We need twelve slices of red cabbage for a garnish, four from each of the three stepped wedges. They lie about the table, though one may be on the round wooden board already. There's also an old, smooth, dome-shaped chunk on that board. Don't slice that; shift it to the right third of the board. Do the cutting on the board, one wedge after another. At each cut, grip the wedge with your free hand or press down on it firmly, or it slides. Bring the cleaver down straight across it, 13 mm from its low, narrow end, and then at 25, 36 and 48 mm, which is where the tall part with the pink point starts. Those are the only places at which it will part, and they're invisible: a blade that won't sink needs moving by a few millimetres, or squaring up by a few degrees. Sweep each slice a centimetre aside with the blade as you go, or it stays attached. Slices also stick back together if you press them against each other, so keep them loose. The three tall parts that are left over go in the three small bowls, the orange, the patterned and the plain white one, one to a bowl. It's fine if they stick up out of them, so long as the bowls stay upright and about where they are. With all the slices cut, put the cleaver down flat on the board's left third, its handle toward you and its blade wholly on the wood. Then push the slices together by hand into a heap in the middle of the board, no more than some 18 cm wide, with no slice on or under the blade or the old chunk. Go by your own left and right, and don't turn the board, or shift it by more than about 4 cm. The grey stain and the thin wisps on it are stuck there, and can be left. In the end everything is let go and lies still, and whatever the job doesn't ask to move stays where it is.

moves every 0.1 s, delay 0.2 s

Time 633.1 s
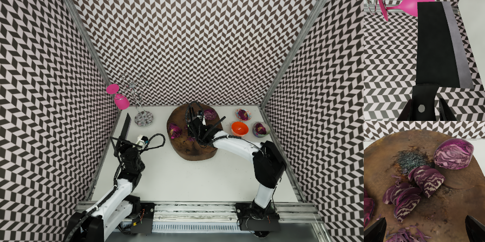C551 R521681382503564577600498498094 L417667352436507577505600495031

R460493494504495500500
R462494494504495499500
R466494495504497499500
R465494495504497499500
R467496493503497499500
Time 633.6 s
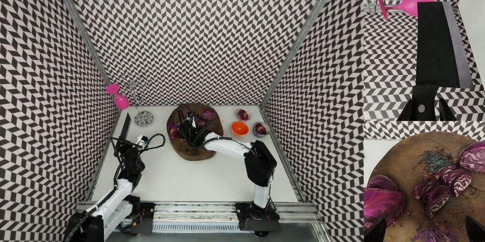C551 R506680380495561579600499507094 L417667352436507577505600495031

R478497495
R484497497501499499500
R487497498
R486498497501499498500
R485499495
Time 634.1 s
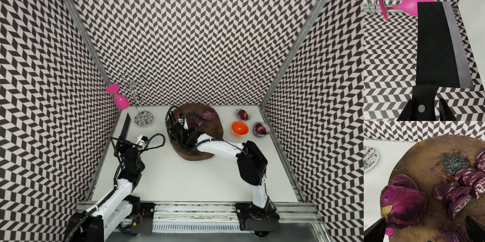C551 R496679379492560580599500511094 L417667352436507577505600495031

R486500495
R488499496501499498500
R489498497
R489498497
R491498497
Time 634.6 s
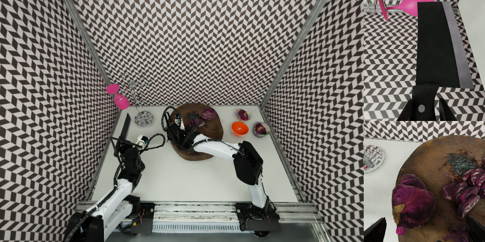C551 R492679378490560580599499513094 L417667352436507577505600495031

R493499497
R496499498
R497499499
R497498499
R497498499
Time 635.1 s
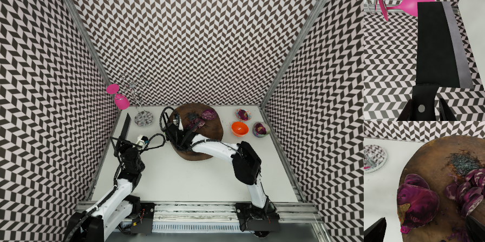C551 R490679377490559580599499513094 L417667352436507577505600495031

R497499499
R498500499
R500500499
hold
hold
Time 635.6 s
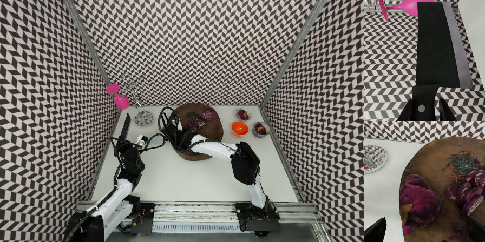C551 R489679377491559580599498513094 L417667352436507577505600495031

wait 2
R495505503
R491509506
R490521513
R492529517
R496524516
R496520516
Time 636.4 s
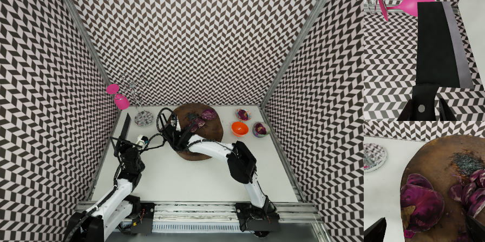C551 R487683378492559580599497513094 L417667352436507577505600495031

R498515517502499503500
R498515517501499503500
R498517514
R499517510
R498515508
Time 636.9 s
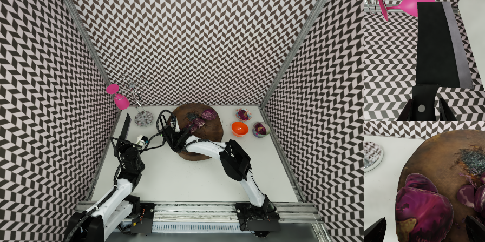C551 R486690383492558581599498511094 L417667352436507577505600495031

R498512508
R499512508
R499512508
R500512509
R500510507
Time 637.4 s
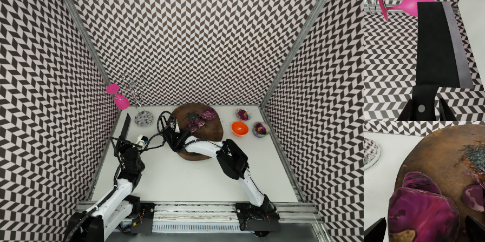C551 R485694385492558581599498511094 L417667352436507577505600495031

R499507506
R499505504
R499504504
R499504504
R500504504
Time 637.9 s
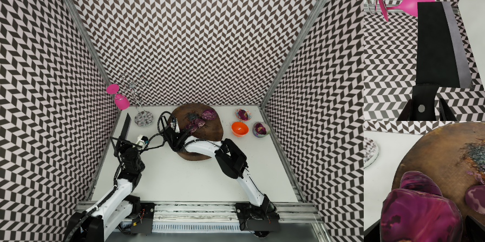C551 R485696386492558581599498511094 L417667352436507577505600495031

R500504503
R501503502
R500503500
R500504499
R501504498
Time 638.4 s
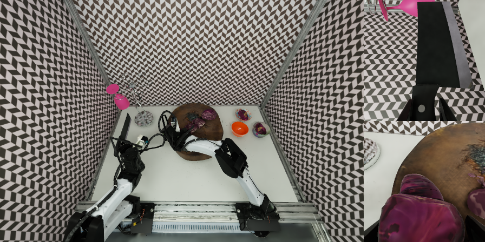C551 R485696388490558581599499513094 L417667352436507577505600495031

R501503498
R501503498
R501502499
hold
hold
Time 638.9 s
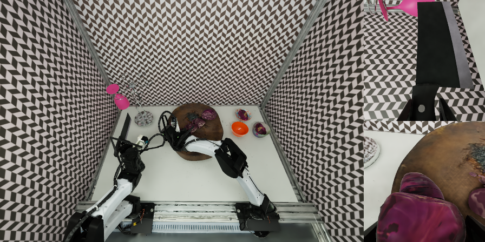C551 R485697387490559580599499513094 L417667352436507577505600495031

hold
R500500499500500500482
R500499500500500500482
R500499500500500500490
R500499500500500500494
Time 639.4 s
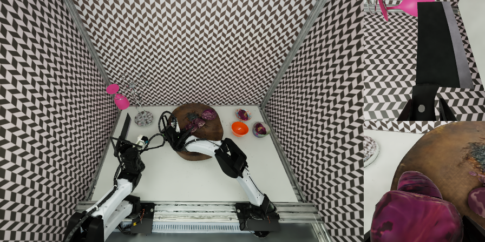C551 R485697387490559580599498513084 L417667352436507577505600495031

R500499500500500500494
R500499500500500500494
R500499500500500500504
hold
R500490500
R500482500
R506469499500498500500
R513456498501496500500
R512455498501496501500
R523451497502493502500
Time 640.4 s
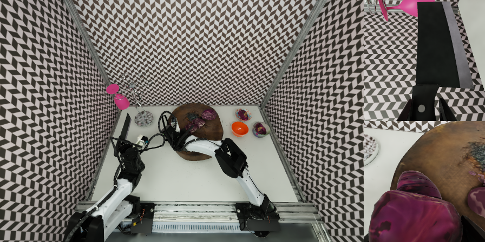C551 R486697387491560579599497514082 L417667352436507577505600495031

R530448498504491504500
R536448498505489505500
R535445501507488508500 L510499501500502500490
R531444502508486510500 L519499503500504500490
R528448501509485510500 L525498504500506500490
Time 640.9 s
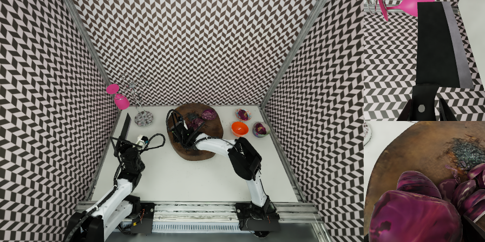C551 R499693383487566574597493523082 L417667352436507577505600495031

R528454500509484509500 L532496505500508500490
R528460500509484509500 L536494506500508501490
R528463499509483508500 L541493507499508501490
R528466499509483508500 L542489508500508500490
R528469498509482508500 L541485508501507499490
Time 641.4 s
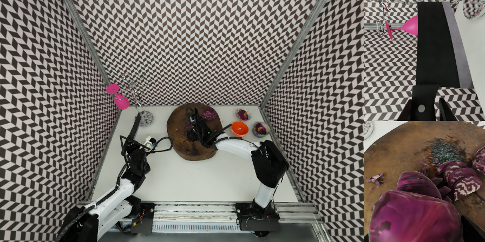C551 R517688381475567570593496537082 L430668354447508584504600493031

R527471498509482509500 L540485508501507499490
R526476497510481508500 L541488507501507499490
R524479498510481508500 L541491507501507500490
R522481497511481508500 L542490507502508499490
R521487496510481507500 L542487508504508498490
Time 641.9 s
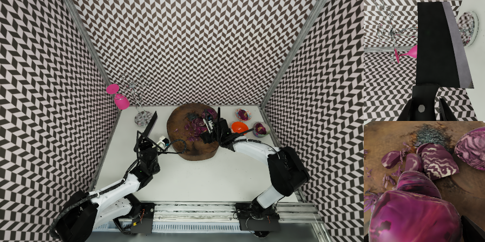C551 R535690379463568564586500550082 L449666357461509592502600491031

R521493494509481506500 L544484508506508497490
R521498494508482504500 L544483508507509496490
R513503494507485503500 L545484508506509497490
R500502497508488503500 L546484507505510497490
R491501501509490504500 L548485508505511498490
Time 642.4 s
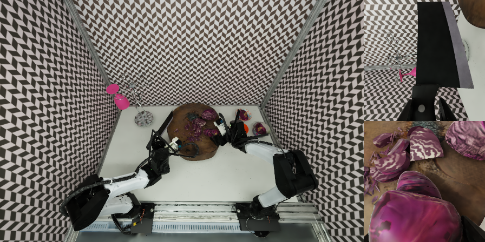C551 R549695377451565558578503562082 L466666359475508596501600492031

R490500501507493504500 L550488507503513499490
R492499500504495503500 L551491507502514499490
R494497498502496503500 L552492506501514500490
R495497497501496502500 L552494506500514500490
R495497497501496502500 L549495505500514500490
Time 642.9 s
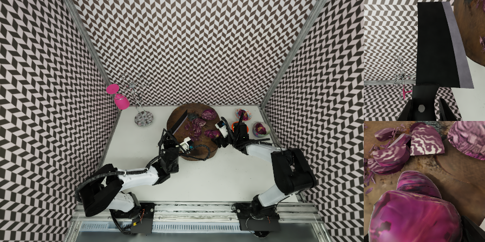C551 R549697377447561559574500567082 L483664361489506599501600494031

R494497497501496502500 L543497505500512500490
R495497497501497502500 L536498504499510501490
R496497498 L528498503499508501490
R498497499 L524500501500506500490
R499497500 L521502501500504500490
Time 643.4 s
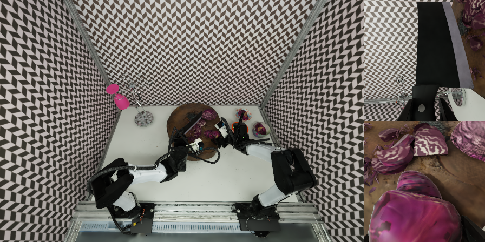C551 R548697377445560558572500569082 L498664363503507600500600493031

R500497501 L520504501500503500490
R500497501 L518501501
R500498501 L517497501501502498490
R500498501 L517495501502502497490
R501498502 L516495501502502497490
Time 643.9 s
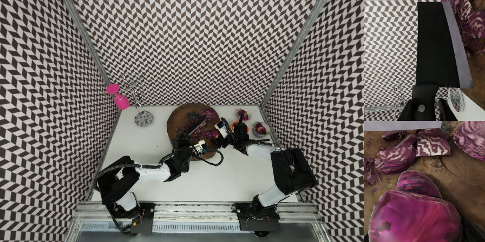C551 R548697376444559557572501570082 L503668363507509599497600491031

R501498502 L514495501502501497490
R500498501 L511494501502501497490
R500498501 L509492501502501497490
R500498501 L508492501502500496490
R501498501 L508492501502500497490
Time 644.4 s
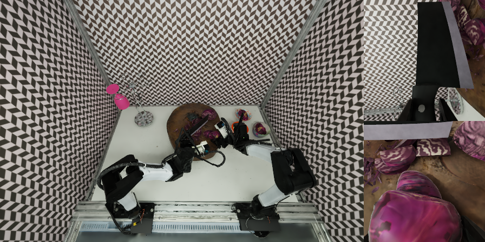C551 R548697376444559557572501570082 L506669363508509599497600491031

R500498501 L508492501502500497490
R500498501 L506494500502500497490
R500498501 L502496500
R501498501
R501498501
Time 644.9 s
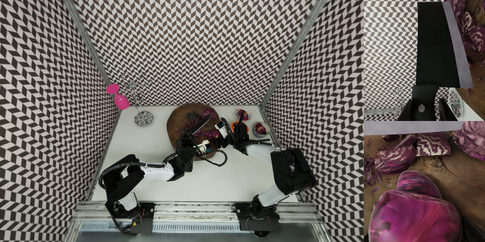C551 R548697376444559557572501570082 L508667363509507599500600493031

R501498501
R500498501
R500498501
R500498501
R500498501
R501498501
R501498501
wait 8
R499500500 L503505497499501501490
R499501500 L506509495499502501490
L508511493
L506510494
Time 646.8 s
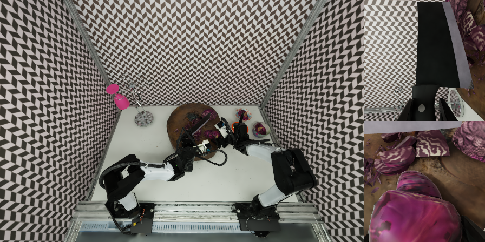C551 R548697377444559558572500569082 L508667363509507599500600493031

L504507494500501500490
L502506494
L502506493
L503509493
L502510493
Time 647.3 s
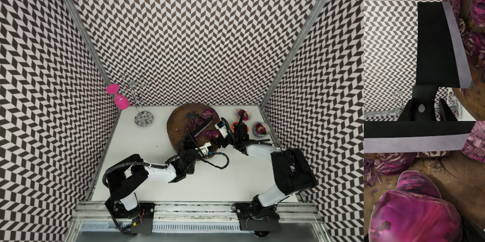C551 R548697377444559558572500569082 L511669361511507599499600493031

L500508495500500500490
R500502500 L498506496
L497504497
L496505497
L496506497
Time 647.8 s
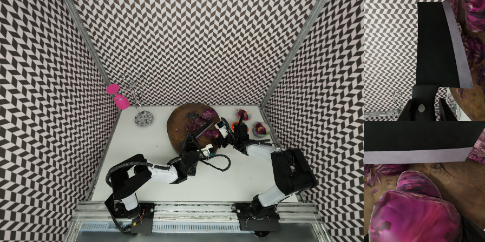C551 R548697377444559558572500569082 L513670360511507599500600493031

L496507497
L497507497
L497506498
L498504499
L499503499
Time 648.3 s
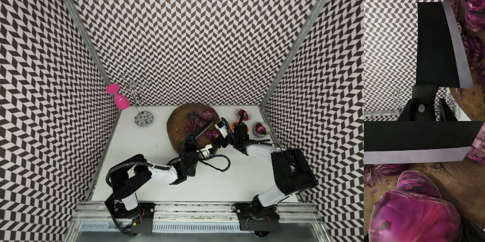C551 R548697377444559558572500569082 L512671359511507599500600493031

hold
hold
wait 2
L500504501499500501490
L499509501
L499516501
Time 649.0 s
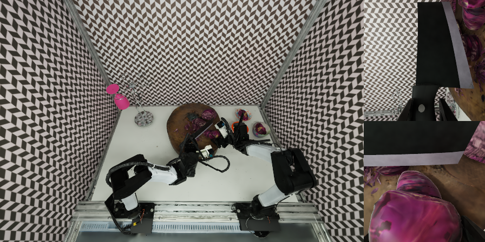C551 R548697377444559558572500569082 L512672359511507599499600493031

L499522501498500502490
L499524501
L500522501498500501490
L500524501498501502490
L500528501497501504490
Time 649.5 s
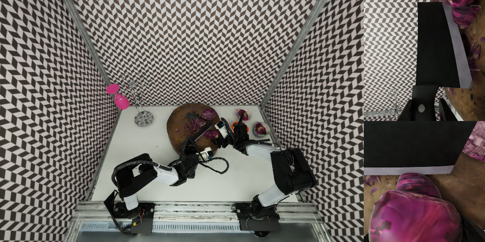C551 R548697377444559558572500569082 L511677359510508599498600492031

L500526500497501504490
L501522500497502504490
L500514500497502504490
L500511500497502505490
L497509503497502505490
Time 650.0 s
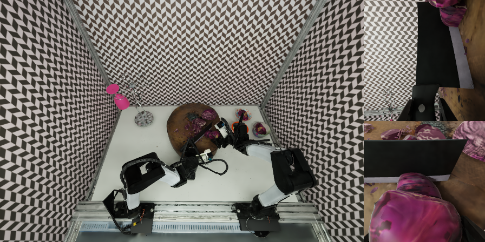C551 R548697377444559558572500569082 L512683359510508599500600492031

L494507506497502505490
L486505513498502505490
L480504520498501505490
L481500517498501505490
L485497512498499506490
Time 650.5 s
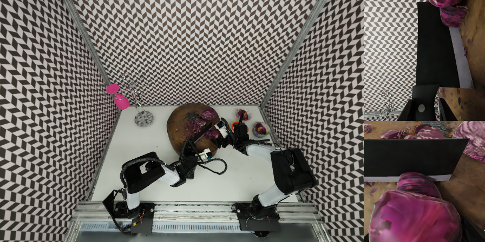C551 R548697377444559558572500569082 L511683360512508599501600492031

L496488500499500506490
L506479493500501504490
L511468489
L514459487502501500490
L512462491
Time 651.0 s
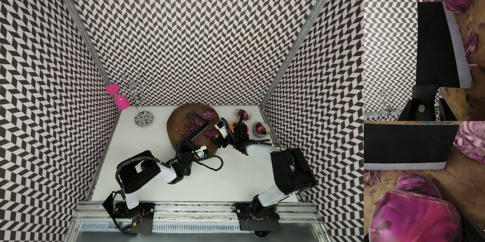C551 R548697377444559558572500569082 L507682363511510599498600490031

L509470494
L505481497
L504486497
L504485498
L506484498
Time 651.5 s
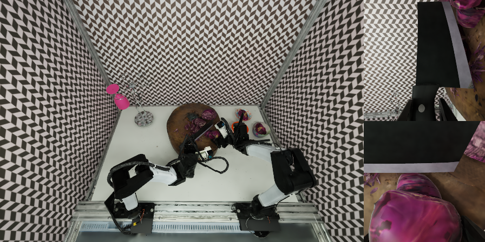C551 R548697377444559558572500569082 L511674358512508599499600492031

L507485497
L506485498
L504486500
L502486502
L502486503
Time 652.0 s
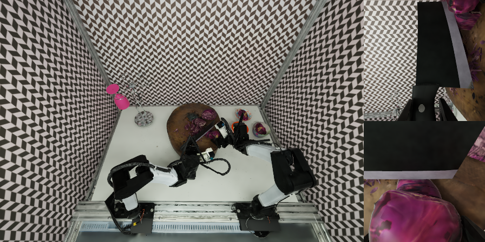C551 R548697377444559558572500569082 L513674356512509599498600492031

L502486503
L503486503
L502487502
L500490501
L499494501
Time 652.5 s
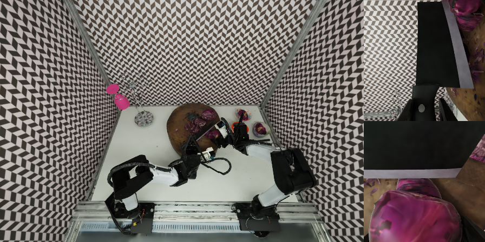C551 R548697377444559558572500569082 L514673357512508599498600492031

L499498501
hold
hold
hold
hold
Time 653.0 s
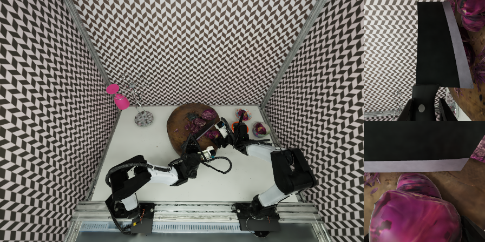C551 R548697377444559558572500569082 L513671357512508599499600493031

L500506500
L500512500
L500520500499500501490
L500527500
L499535500497500503490
L498538499497500504490
L496538499497500503490
L496541498497500503490
L497539497496501504490
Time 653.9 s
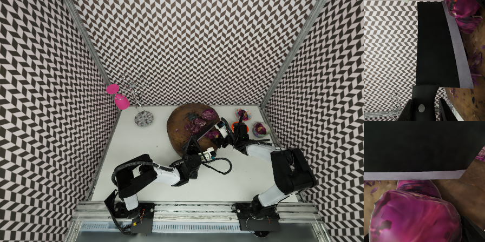C551 R548697377444559558572501569082 L514675358511508599498600493031

L496537497496502505490
L496531497496502506490
L496527497496502506490
L492521501496502506490
L489517504496502505490
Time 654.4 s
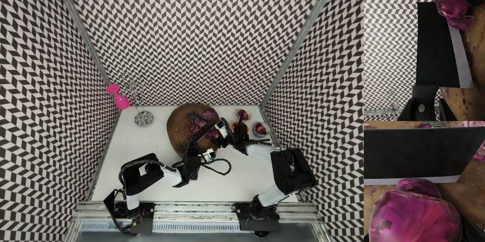C551 R548697377444559558572501569082 L514679358510507599500600493031

L486510507497501505490
L484500508498501504490
L481495509499500503490
L479492510
R501502498 L479494510
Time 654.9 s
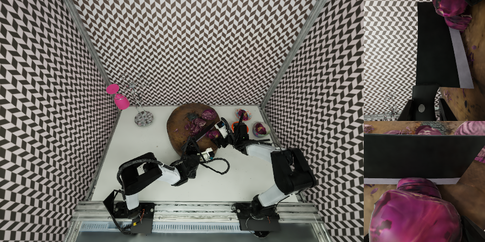C551 R548697377444559558572500570082 L513679360513509599499600492031

R501502498 L484499507
R501503498 L497497496499502502490
R501502498 L508492486499503502490
R501502498 L513494482499503502490
R501502498 L515495482
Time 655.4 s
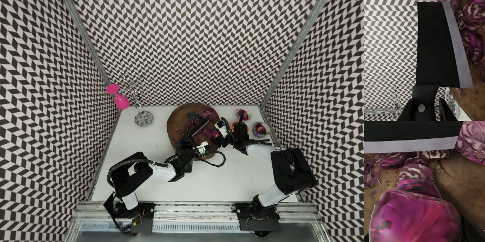C551 R548696377443558558572500570082 L507673364509507599500600493031

R501502498 L512497488
R501502498 L507498492
R501502499 L505499493
L505500493
L504501494
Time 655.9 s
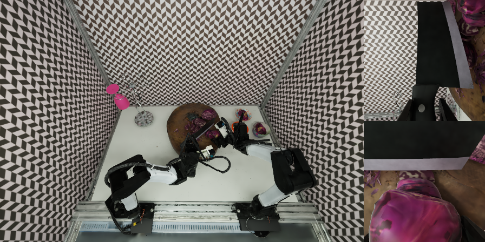C551 R548697377444559558572500570082 L513670358513507599498600493031

L505503495
L505504495
L504504496
L503505497
L502507499
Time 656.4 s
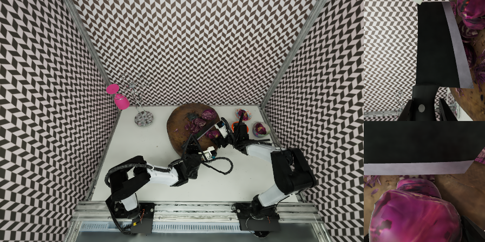C551 R548697377444559558572500570082 L514669356512507599499600493031

L502507500
L502507500
L502506500
L502507499
L502506500
L502505500
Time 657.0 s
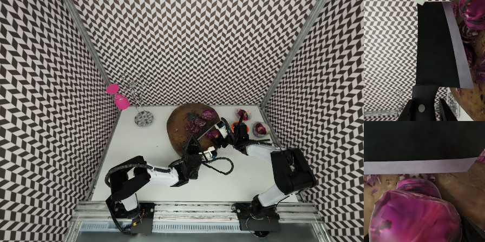C551 R548697377444559558572501570082 L515669355511507599499600493031

L501503500
hold
hold
hold
L501505499
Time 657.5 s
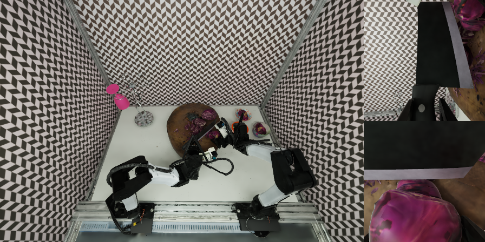C551 R548697377444559558572500570082 L515671355511508599498600493031

L501511499
L501518499499500501490
L499521499
L497522499499499500490
L497525498
L496530498498501503490
L496534497497501505490
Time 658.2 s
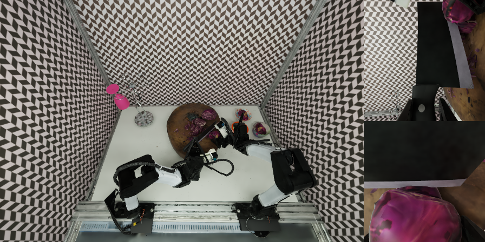C551 R548697377444559558572500569082 L516676356510508599499600492031

L495531497497502506490
L495528497496502507490
L494523496497502507490
L494518496497502507490
L490513500497502507490
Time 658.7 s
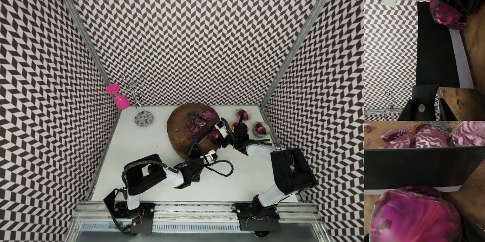C551 R548697377444559558572500569082 L517681356510508599501600492031

L487509504498502506490
L485500506498502506490
L483491508499502505490
L480485509500501504490
L478482510
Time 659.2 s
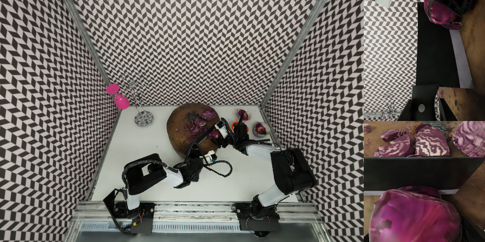C551 R548697377444559558572500569082 L516682357512509599500600490031

L479484510
L482489508501501503490
L493486498501502503490
L503481488501502503490
L508481483
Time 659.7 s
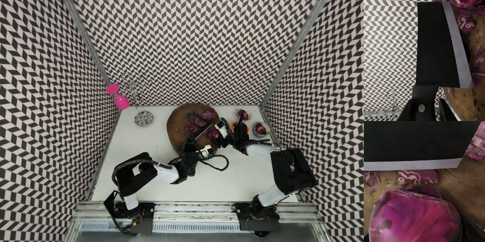C551 R548697377444559558572500569082 L511676361510508599501600492031

L510482483
L507485488
L502488493
L499490494502497500490
L500490494
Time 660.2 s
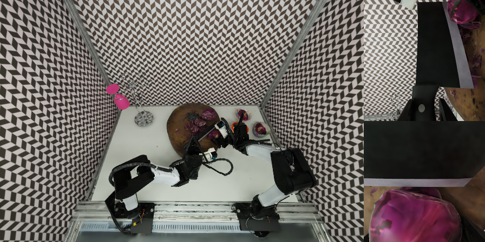C551 R548697377444559558572500569082 L516673356514509599498600492031

L500491494
L501492495
L501494496
L500495498
L500496499
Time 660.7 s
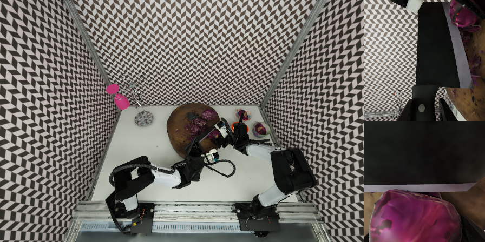C551 R548697377444559558572500569082 L517672354512508599499600492031

L500497500
L500498500
hold
hold
hold
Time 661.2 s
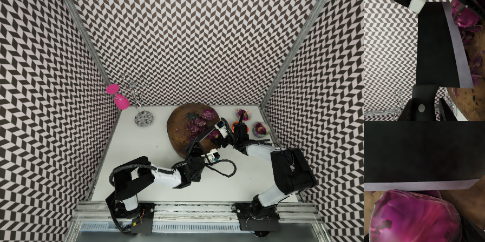C551 R548697377444559558572500569082 L517671353511507599499600493031

hold
hold
hold
L499504500499500500490
L499509500
